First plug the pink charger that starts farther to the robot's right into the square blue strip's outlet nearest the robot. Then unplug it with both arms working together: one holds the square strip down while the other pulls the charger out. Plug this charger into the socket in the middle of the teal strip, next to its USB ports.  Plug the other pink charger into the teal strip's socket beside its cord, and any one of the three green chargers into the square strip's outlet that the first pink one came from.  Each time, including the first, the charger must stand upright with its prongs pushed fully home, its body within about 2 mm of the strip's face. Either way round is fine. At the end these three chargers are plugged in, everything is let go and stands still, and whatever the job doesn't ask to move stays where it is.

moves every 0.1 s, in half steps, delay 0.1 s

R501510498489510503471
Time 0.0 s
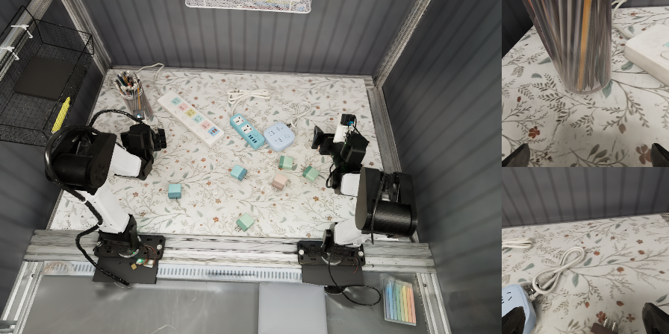C562 R570694394492527596599512505095 L407713402472545585596515524095

R503522495479518506471
R504528493469528507485
R509524495469534507500
R514524498468540503500
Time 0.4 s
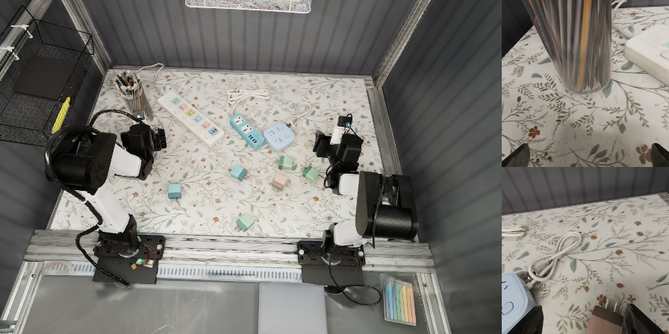C562 R568700392498540592599514496067 L407713402472545585596515524095

R520530496465542502500
R521534492466544498500
R522534491469542495500
R521532492475536493500
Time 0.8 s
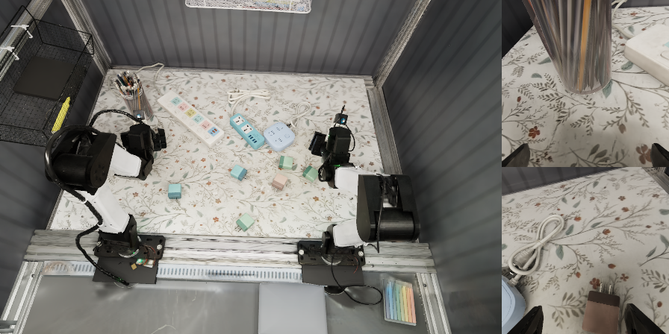C562 R569705391515555582596510475067 L407713402472545585596515524095

R521530492481530491500
R519520494487526491500
R515512500491522492500
R512506505493520492500
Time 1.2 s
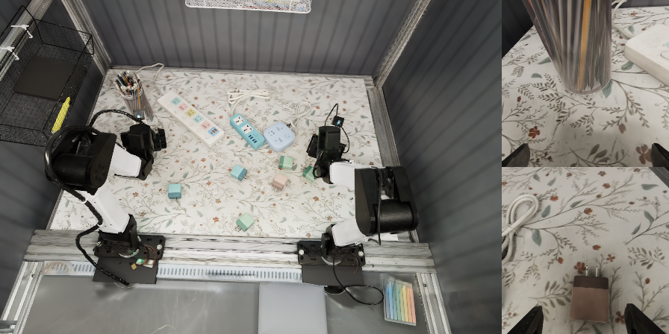C562 R570710389525561575594504466067 L407713402472545585596515524095

R511506507494518493500
R508504506496516493500
R508498506498512494500
R508494506499510496500
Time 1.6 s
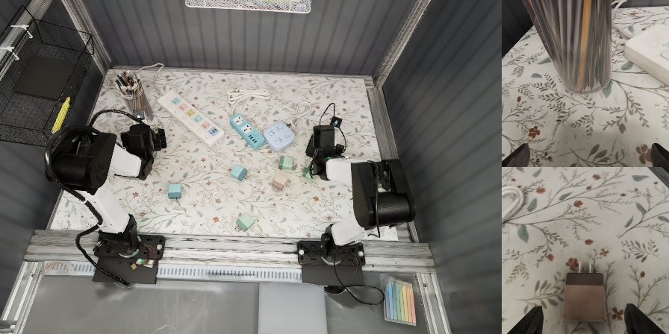C562 R570712389531563571592499461067 L407713402472545585596515524095

R507490508501506498500
R505488509502506499500
R503490510
R502492508
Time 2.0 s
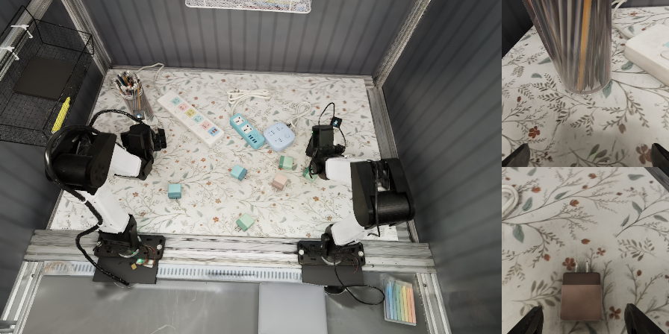C562 R571711390533563570591499459067 L407713402472545585596515524095

R501496504
hold
hold
hold
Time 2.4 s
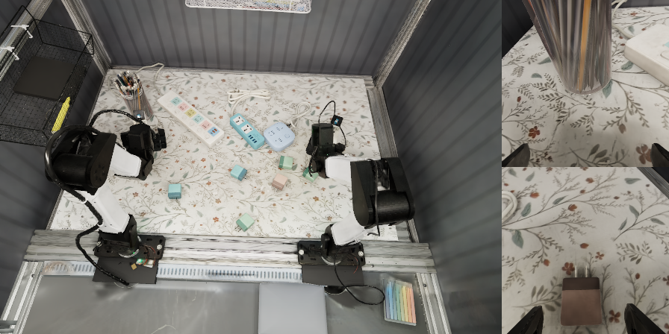C562 R571711390534563570591499458067 L407713402472545585596515524095

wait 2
R497512503502500499500
R495526504
R497536505506500498500
R499536504508500498500
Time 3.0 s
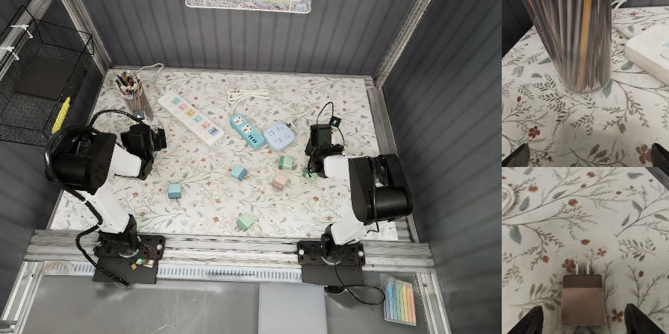C562 R570715391534564569591497458067 L407713402472545585596515524095

R500530500508502500500
R500518500508500500500
R502512499508500500500
R503514497506500500500
